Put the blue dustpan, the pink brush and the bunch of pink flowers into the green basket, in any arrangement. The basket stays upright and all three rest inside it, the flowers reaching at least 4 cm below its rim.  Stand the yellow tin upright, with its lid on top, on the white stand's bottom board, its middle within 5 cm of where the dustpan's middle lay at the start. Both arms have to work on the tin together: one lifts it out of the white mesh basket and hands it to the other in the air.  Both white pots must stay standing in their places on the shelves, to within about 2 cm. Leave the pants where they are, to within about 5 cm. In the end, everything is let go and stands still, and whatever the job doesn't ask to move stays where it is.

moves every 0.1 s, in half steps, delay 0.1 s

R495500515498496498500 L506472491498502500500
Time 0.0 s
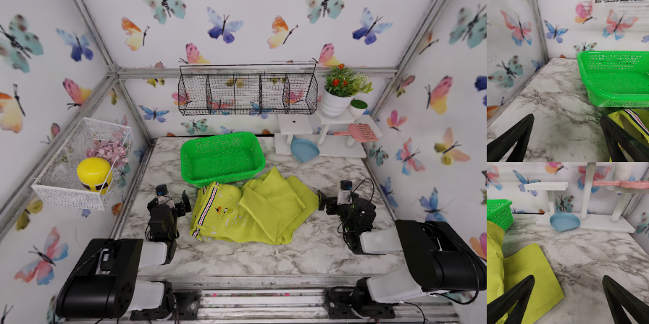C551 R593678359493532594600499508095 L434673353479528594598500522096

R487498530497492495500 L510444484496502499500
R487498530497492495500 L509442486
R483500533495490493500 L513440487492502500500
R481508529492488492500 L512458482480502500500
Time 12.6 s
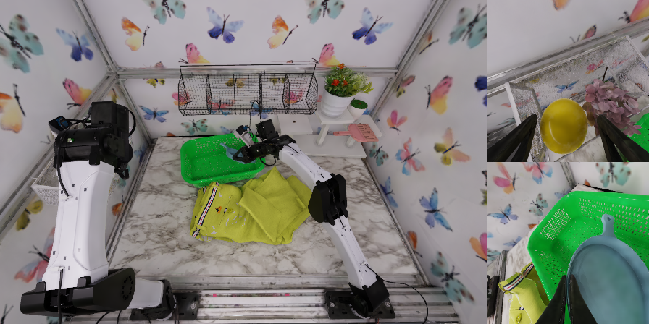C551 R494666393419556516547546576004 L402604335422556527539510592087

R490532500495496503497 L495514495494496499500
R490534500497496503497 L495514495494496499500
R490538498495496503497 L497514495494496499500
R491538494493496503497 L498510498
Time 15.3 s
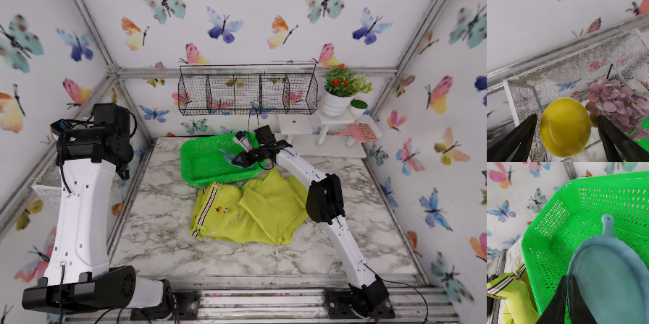C551 R492673393418555513544548575004 L402606334422558523537513592087

R494508509 L496514499
R500514502 L496516499495502495500
R504516493493498496497 L498518502493504494500
R504512491493498496497 L500514502495504495500
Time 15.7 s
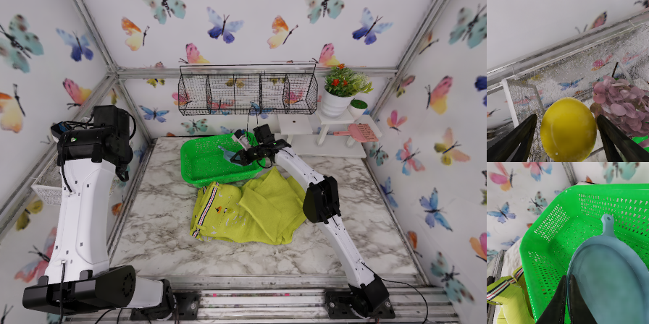C551 R491673395417554514544547576004 L400608333422559520535515592087

R503504495 L503512505497504493500
R503504495 L507508508499506494500
R503506495 L507506508499504494500
R503506495 L507504508501504496500
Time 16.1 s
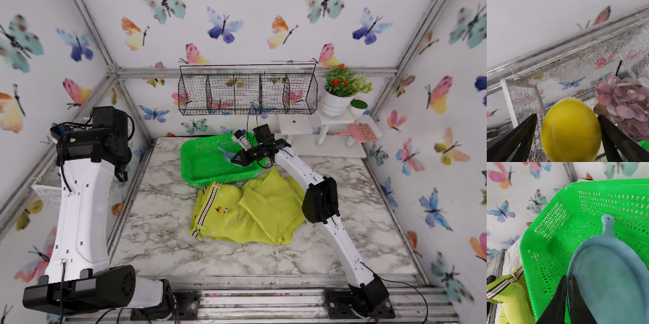C551 R491673395418555513544548576004 L400609333422560519535517592087

R501504496498500500521 L507504508501504496460
R500504498500500500521 L505504507501504496460
R500504500500500500516 L503502505498504498460
R502496502 L503502505500502498460
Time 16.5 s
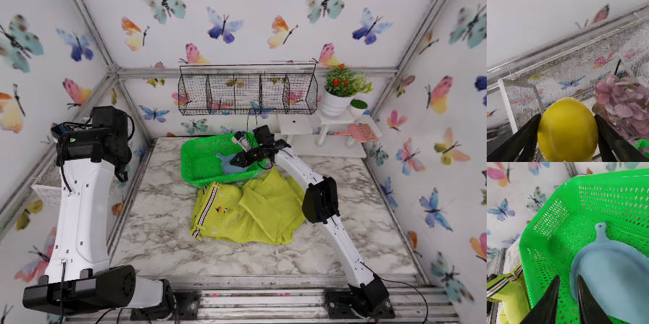C551 R491675394418556511544549575024 L400609333423560520536516592076

R499488504 L503502505500502498460
R499488504 L503502505
R500488502 L503502503
R500488502 L503502503
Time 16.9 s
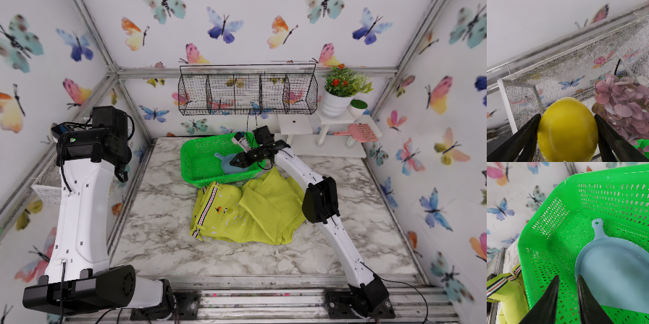C551 R491675394418556512544549576024 L400609333423560520536516592076

R502490502 L503502503
R502492500 L503502503
R502492500 L503502503
R500492500
R500492500
R502492500
R502492500
R500492500
R500492498
R500492500
R500494500
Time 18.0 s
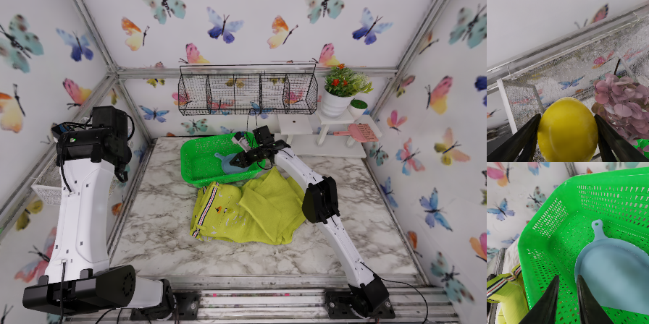C551 R491674394418555512544548576024 L400609333423560520537516592076

hold
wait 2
R506476499 L504474501501506504490
R511456498 L510448502500512510490
R523438497503500503500 L516418501500522518490
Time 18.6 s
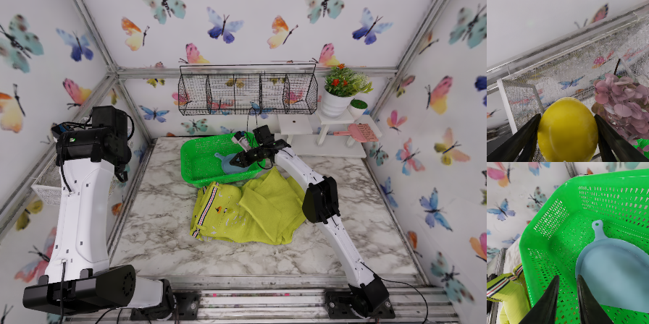C551 R492672394418555512544548576024 L400609333423561519538519591076

R532436493507498506500 L524388501505530524490
R553448491507494508500 L533364499510540527490
R564444498514492511500 L540358496510546529490
R575452504521490517500 L531380488501544531490
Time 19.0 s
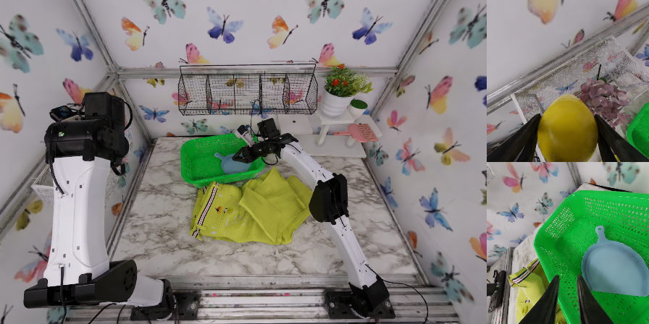C551 R498660392416553512541547578024 L406594337425555537554519582076

R580464501522486519500 L526398485495542532490
R553480501519486514500 L513426487494528525490
R551480499523484517500 L522440493495530521490
R555480492523482517500 L531452499494534519490
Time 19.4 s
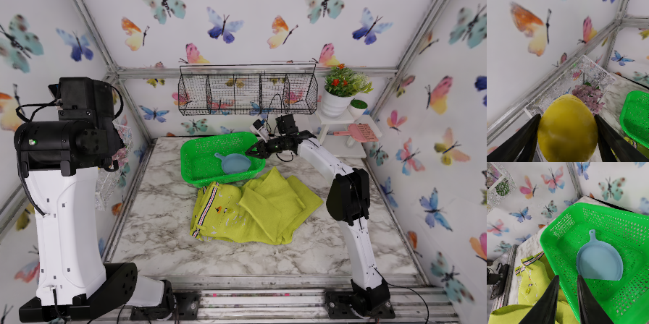C551 R510654393412545514535542584024 L410583336429549551568525569076

R542490487515484514500 L527466500495526515490
R553474493521484517500 L536476504495530511490
R561472493524482520500 L545490508494532509490
R560476476524480520508 L563504514493540505490
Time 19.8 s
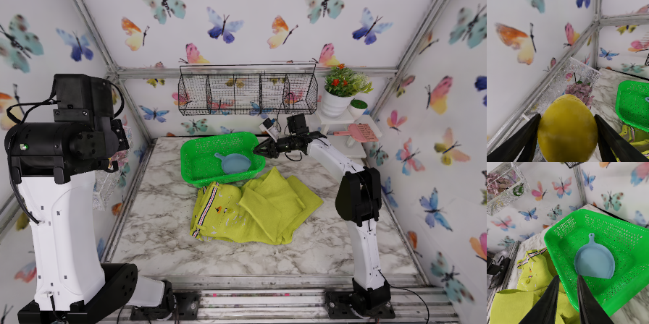C551 R518651391408538511526537589024 L418582339439552560579531553076

R554476471526480522508 L570514517491542502490
R530484474519484516500 L543504507497528503490
R516482467521482517510 L545500512500528502490
R511484459520482519510 L550504515500532500490
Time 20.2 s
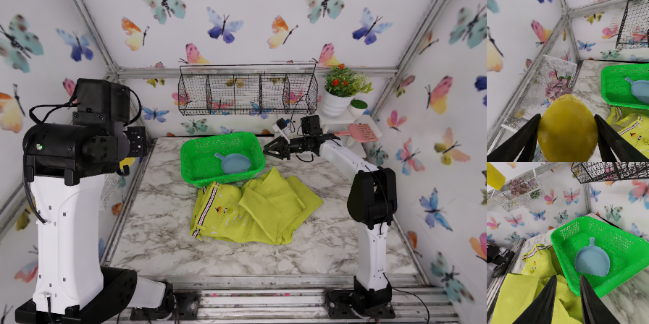C551 R525646388405529509518528594036 L428588341454559566589533533076

R510494465515486516505 L539496511504524501490
R508488465517486516513 L546500514504528501490
R504486462520486519513 L551500519504532499490
R503494466515488514507 L539494517508526500490
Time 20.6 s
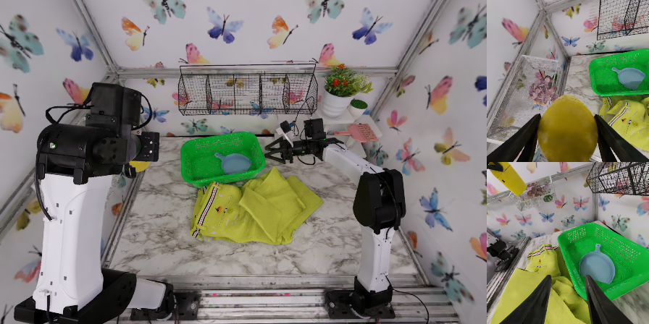C551 R526644381402522505509522597053 L437593343467566568594532515076

R493490457517486516517 L546498522506528499490
R483488449520486519517 L554502524507532497490
R484496453513488515509 L543494520509526498490
R479492454515488516515 L548500523507530497490
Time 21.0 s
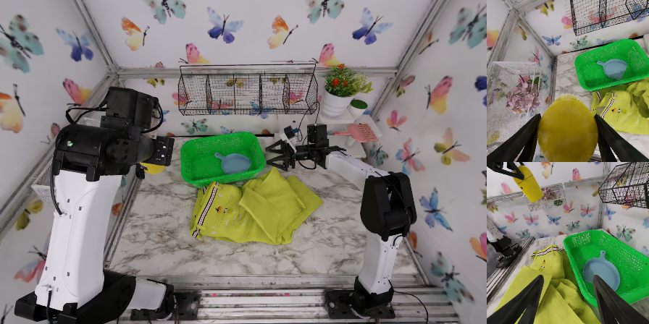C551 R526643374401514501503513599069 L446599346481571568596529497076

R473486455517486516515 L554502526507534497490
R480496461512490513508 L546500524509528498490
R480494461510490512513 L551506528507532497490
R480494459512490513512 L556510533505534497490
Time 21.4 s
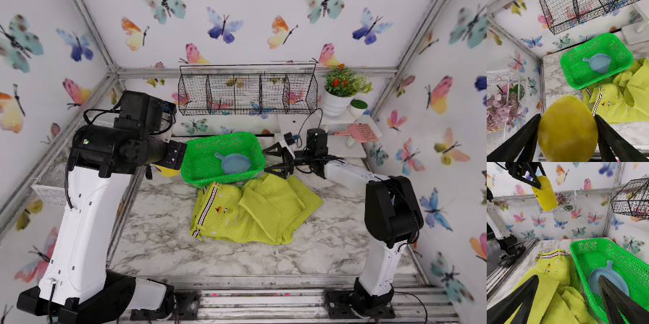C551 R522640368400508497497504600089 L453604347494575566595525481076

R485498466508492510507 L548504531507528497490
R488500479503494505500 L556514535505532497490
R493502492 L559524538503536497490
R498508498 L550518535505530497490
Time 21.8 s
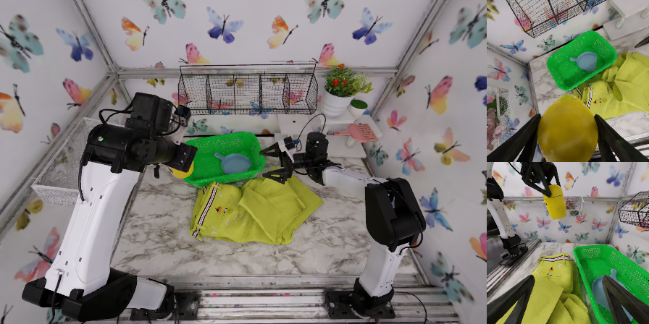C551 R521639364400504494494499600095 L461609349507578562591520465076

R498510498 L557522537503532497490
R498512500 L563524538503536495490
R498512500 L554518534505532495490
R498512500 L558526535503534495490
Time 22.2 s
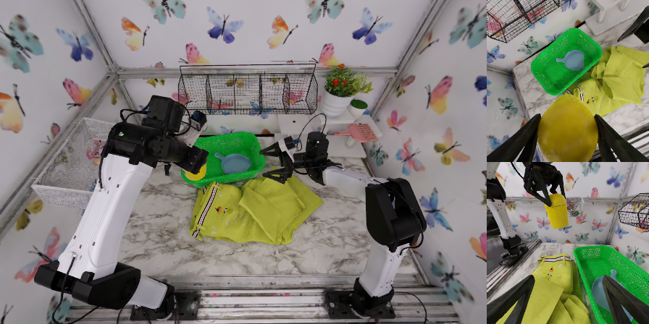C551 R521638364400504494494499600095 L470616352519582555585515449076

R498514500 L564528535503538495490
R498512498 L557520531505532495490
R498512500 L561526532503536495490
R500508502 L565530533501538494490
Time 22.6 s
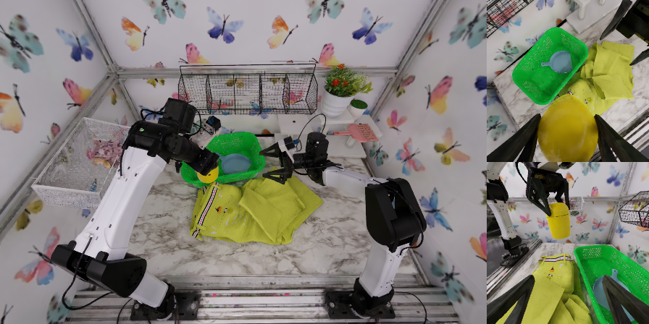C551 R521639363400504494494501600095 L478622355529584546576509436076

R500506502 L555522530503532495490
R500506502 L557522529504532493490
R500506502 L553512528506532491490
R500506502 L552504526508530492490
